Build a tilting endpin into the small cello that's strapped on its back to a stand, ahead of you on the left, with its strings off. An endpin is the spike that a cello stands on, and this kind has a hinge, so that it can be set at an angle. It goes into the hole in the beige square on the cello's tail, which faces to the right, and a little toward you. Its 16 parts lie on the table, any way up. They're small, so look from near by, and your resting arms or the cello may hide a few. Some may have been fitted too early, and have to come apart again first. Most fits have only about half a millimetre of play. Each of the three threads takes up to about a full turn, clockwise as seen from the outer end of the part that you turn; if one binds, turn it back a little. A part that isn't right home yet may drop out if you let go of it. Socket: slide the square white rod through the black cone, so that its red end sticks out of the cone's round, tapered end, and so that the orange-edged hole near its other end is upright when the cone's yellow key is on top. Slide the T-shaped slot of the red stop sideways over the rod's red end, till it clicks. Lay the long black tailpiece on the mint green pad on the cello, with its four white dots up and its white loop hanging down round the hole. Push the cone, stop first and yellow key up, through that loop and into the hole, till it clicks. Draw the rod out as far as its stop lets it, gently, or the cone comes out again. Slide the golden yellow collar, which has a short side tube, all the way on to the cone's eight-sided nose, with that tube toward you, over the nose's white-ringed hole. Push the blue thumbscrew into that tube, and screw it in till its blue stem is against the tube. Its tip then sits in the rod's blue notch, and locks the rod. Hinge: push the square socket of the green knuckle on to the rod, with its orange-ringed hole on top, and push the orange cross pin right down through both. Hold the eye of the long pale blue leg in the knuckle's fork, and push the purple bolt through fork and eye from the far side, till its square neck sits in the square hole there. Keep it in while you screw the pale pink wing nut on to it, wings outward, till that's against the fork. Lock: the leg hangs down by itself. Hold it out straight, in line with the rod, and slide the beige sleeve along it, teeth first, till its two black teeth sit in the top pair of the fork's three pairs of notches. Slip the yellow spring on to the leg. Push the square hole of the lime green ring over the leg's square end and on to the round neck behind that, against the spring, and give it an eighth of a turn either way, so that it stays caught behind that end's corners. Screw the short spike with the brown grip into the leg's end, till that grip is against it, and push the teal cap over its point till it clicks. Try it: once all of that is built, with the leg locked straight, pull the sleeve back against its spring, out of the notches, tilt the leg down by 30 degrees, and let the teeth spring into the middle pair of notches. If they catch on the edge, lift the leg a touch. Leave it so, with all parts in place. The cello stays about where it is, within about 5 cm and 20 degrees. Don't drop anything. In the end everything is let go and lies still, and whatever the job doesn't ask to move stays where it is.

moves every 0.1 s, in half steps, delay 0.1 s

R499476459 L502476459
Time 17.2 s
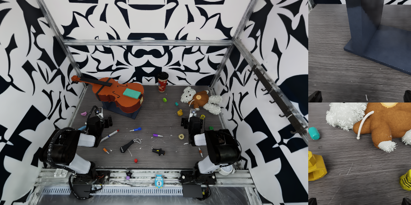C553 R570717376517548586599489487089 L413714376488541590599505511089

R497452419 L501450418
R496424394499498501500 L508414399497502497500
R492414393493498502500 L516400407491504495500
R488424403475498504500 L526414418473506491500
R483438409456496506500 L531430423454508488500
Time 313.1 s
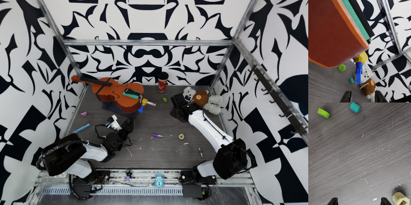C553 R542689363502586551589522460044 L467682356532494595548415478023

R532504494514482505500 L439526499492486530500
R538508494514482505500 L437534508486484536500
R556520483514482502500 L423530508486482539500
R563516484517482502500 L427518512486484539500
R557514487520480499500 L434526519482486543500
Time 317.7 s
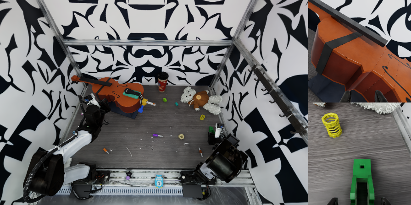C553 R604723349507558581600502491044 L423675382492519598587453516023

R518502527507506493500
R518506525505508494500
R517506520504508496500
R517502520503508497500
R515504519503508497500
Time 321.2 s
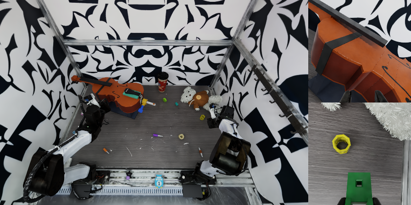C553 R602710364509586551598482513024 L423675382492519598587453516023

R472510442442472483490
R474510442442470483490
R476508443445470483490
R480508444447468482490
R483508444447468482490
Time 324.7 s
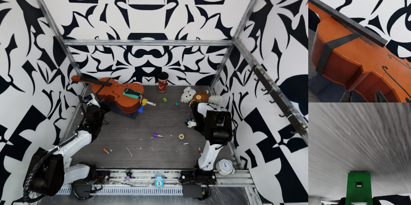C553 R591723348543587475550500587025 L423675382492519598587453516023

R500498506
R500498506
R500498506
R500498506
R500498506
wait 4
R500504500
R500506500
R500510500
R500512500
R500516500
R500518500
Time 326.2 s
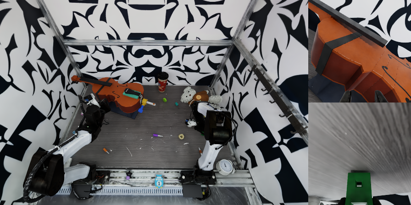C553 R591722349543587476550499587025 L423675382492519598587453516023

R499516499
R500514497
R498512496
R498512496
R500512494
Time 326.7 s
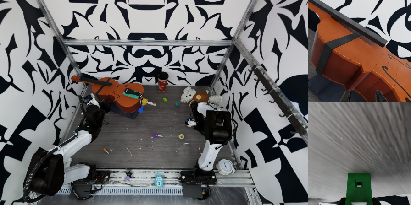C553 R591723349543587477550499587025 L423675382492519598587453516023

R500512494
R500500500
R500500500500500500490
R500498500
hold
R500498500500500500521
R500498500500500500521
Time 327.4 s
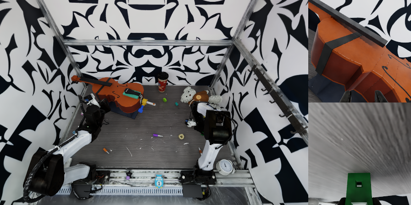C553 R591723349544587477550498587025 L423675382492519598587453516023

R500498500500500500518
hold
R490470505
R479442511
R475426513503508500500
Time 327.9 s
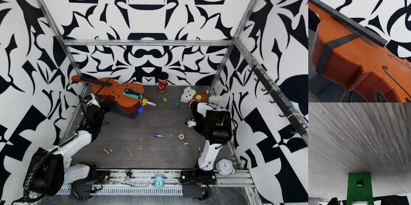C553 R591722350544587477549499587044 L423675382492519598587453516024

R475422510508516500500
R487442494513532501500
R493456483517544502500
R496462483523550502500
R498462490527554500500
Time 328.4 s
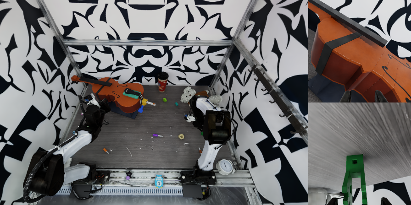C553 R588714352543587476558494581044 L423675382492519598587453516024

R500462494531556498500
R497464497533558500500
R497466497533558500500
R497466497533560500500
R499466499531560501500
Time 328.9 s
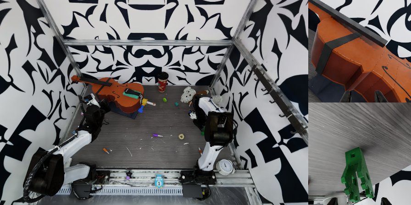C553 R588711351538589476579482558044 L423675382492519598587453516024

R497464500531560501500
R497464500531560501500
R497464500533560500500
R497466500531560501500
R497468500531560501500
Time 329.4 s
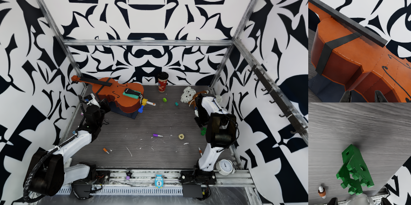C553 R589709350532592476593474526044 L423675382492519598587453516024

R499468501531560501500
R497470503530562500500
R497470503530562500500
R497472503530562500500
R497472503530562500500
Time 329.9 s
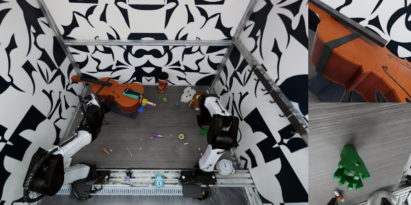C553 R589708349527594478595471491044 L423675382492519598587453516024

R497472503530562500500
R497474503528562501500
R499476504528562501500
R499480504527562503500
R499480504527562503500
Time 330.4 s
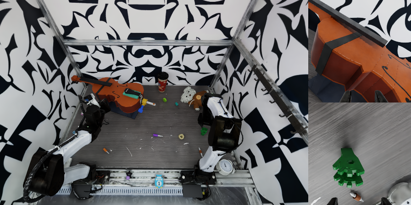C553 R589706349521596480585472456044 L423675382492519598587453516024

R499484504527562503500
R499486504527562500500
R497488506526562502500
R498488509526562502500
R499490510526564502500
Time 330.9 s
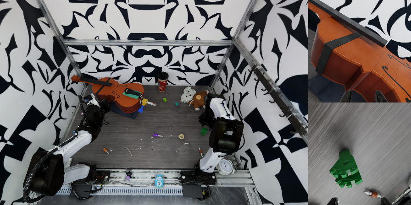C553 R589706348516597483565477428044 L423675382492519598587453516024

R500490508526564502500
R500492508526564502500
R502492510526562502500
R501492511526562502500
R501492511524562503500
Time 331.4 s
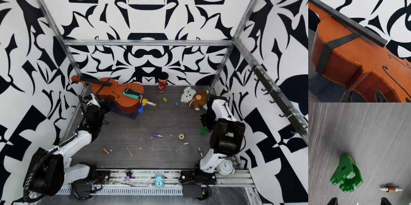C553 R589707348511598486536483408044 L423675382492519598587453516024

R502492513524564503500
R502494513524564503500
R502494513524564503500
R502494513523564504500
R502492515523562504500
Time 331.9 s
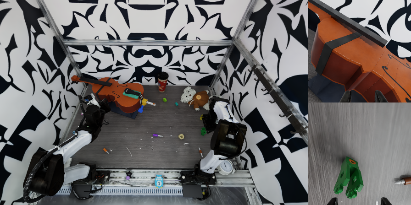C553 R590709348506599490502490401044 L423675382492519598587453516024

R504492514523562504500
R502494513521562503500
R502494513520564505500
R502498515519550503500
R502502515516538503500
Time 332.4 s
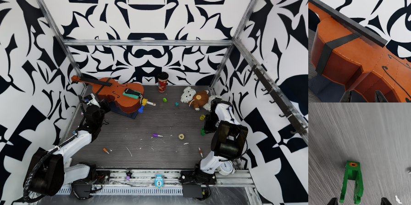C553 R590711348501600494468495405044 L423675382492519598587453516024

R502504513514526502500
R502504513514522502500
R502504513513518501500
R504502514513516501500
R504496514513512501500
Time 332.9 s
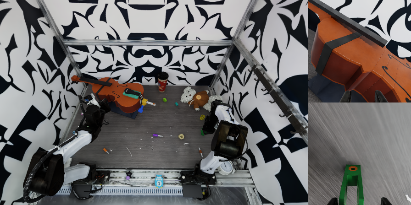C553 R590714348500600496456496410044 L423675382492519598587453516024

R505492512513510501500
R503490511511508499500
R503490511510506501500
R502488510508506500500
R503488508508506500500
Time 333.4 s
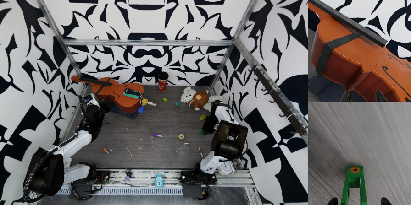C553 R590715349499600498453498412044 L423675382492519598587453516024

R502488507508504500500
R503490506507504501500
R500494503
hold
hold
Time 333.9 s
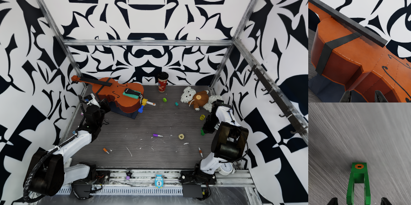C553 R591713350499600502451501413044 L423675382492519598587453516024

hold
hold
R496520502499498499500
R493534505
R493536505
R495536509
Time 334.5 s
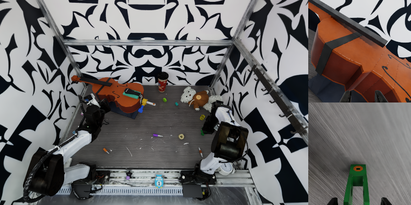C553 R590715349499600502450501413044 L423675382492519598587453516024

R496538510
R496540507
R496536504
R497530506
R499530504
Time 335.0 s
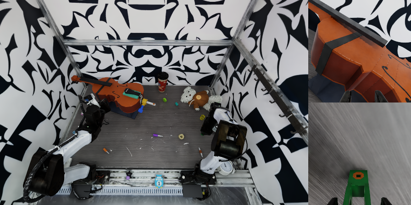C553 R590720350499600503450502413044 L423675382492519598587453516024

R497530503
R497532500494498500500
R497526500494498500500
R497520500
R497514500
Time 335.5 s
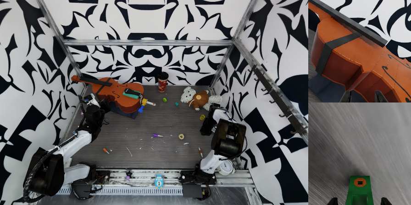C553 R590723351499600503450502413044 L423675382492519598587453516024

R496514499
R497512497
R499506499
R501502499499500499460
R501500499499500499460
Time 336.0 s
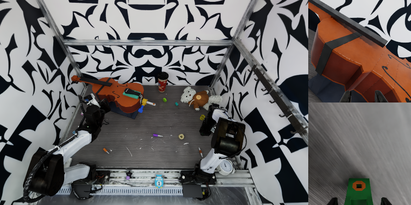C553 R589725351499600501451501413034 L423675382492519598587453516024

R501500499499500499477
R501500499499500499477
R503500500499500499477
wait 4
R500468500500498500490 L512466492501502501500
R497436503503496500490 L525434485500506503500
R490428520511488502490 L530408473502506504500
R482430535520480505490 L526396465503506506500
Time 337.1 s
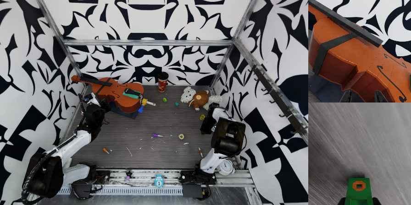C553 R589722351499600500451500413024 L426670381494519598587453514024

R476440538524474506490 L516420461498502509500
R471450541526470510490 L512446454491502510500
R470454548529468510490 L513454450488504513500
R469454553533468511490 L513450444489504515500
R469452561537466509490 L512444438492506515500
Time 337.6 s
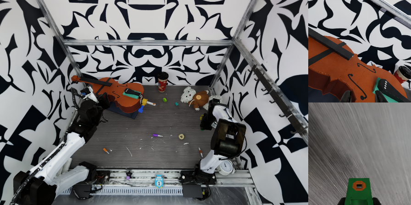C553 R587716357496600507463505407024 L432651374500514599588454507024

R468450565541466508490 L514448434494506516500
R470448570543466506490 L513454431492508517500
R468446571544464505490 L520462430494512522500
R468444571546462506490 L525468428496516526500
R469444567544464505490 L525478434497516527500
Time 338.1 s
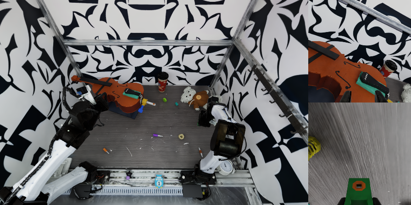C553 R582714364490598519479516404024 L438638361509513599591459497024

R467438573547462505490 L540494447499520531500
R461434576551458503490 L553504459502522534500
R468436565545466503490 L544512475501516528500
R469434564545466503490 L548518489504514525500
R469434561547466502490 L555528501505514524500
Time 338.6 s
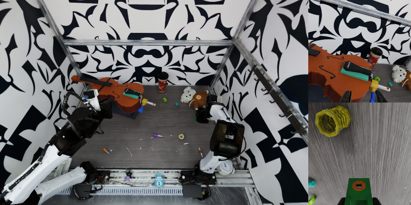C553 R577712371484594531496531405024 L449635352525513596594472480024

R466432561547466502490 L564534507507516522500
R464430561550464502490 L576542514507516522500
R463432559548464500490 L575540519508514518500
R465432557548464500490 L576536520511514515500
R463432553548464500490 L573538523512512511500
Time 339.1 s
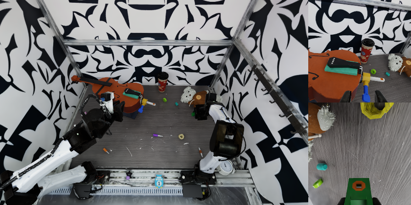C553 R573708378478588542510545411024 L464643353534515593593485468024

R462434552548462500490 L569534522515510508500
R461434549550462499490 L569534522513510506500
R468440538543470501490 L547520513510506504500
R468442536541470499490 L545524513511506502500
R465440536543468501490 L546532515510506501500
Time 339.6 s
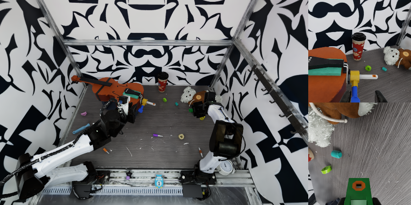C553 R569704384471582550524557421024 L477652358540515590592492461024

R461436540547466499490 L558550520510508504500
R457436539550464499490 L559566521507508507500
R457436539550464499490 L556564518509508505500
R458436538551462497490 L553558516510508501500
R466438531542470498490 L536532508510508498500
